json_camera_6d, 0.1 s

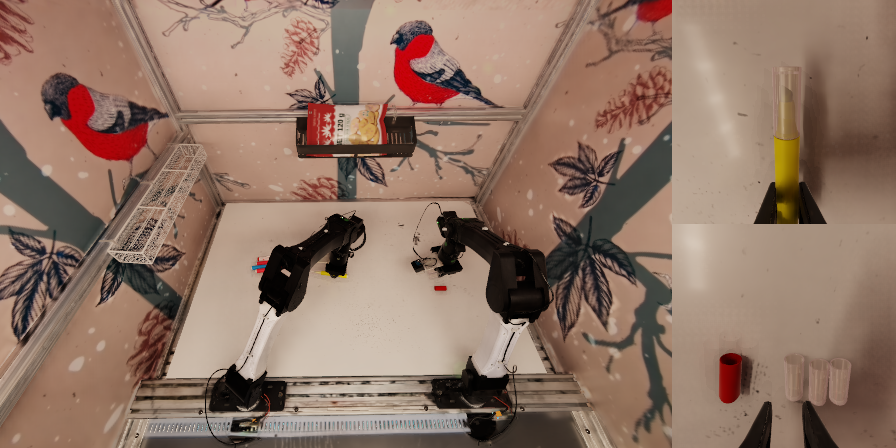R 361 167 951, 1 65 76, -22 -74 63, 22. L -6 174 953, -13 67 73, 18 -71 68, 14. Camera 881, 0 -64 -77
{"right": {"position": [0.361, 0.167, 0.951], "rotation": [-0.976, 0.176, -0.129, -0.218, -0.744, 0.632], "gripper": 0.022}, "left": {"position": [-0.006, 0.174, 0.953], "rotation": [-0.975, -0.220, 0.023, 0.175, -0.709, 0.683], "gripper": 0.014}}

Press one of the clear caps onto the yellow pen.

{"right": {"position": [0.360, 0.166, 0.951], "rotation": [-0.976, 0.172, -0.132, -0.217, -0.748, 0.627], "gripper": 0.021}, "left": {"position": [-0.028, 0.191, 0.954], "rotation": [-0.970, -0.236, -0.058, 0.116, -0.658, 0.744], "gripper": 0.000}}
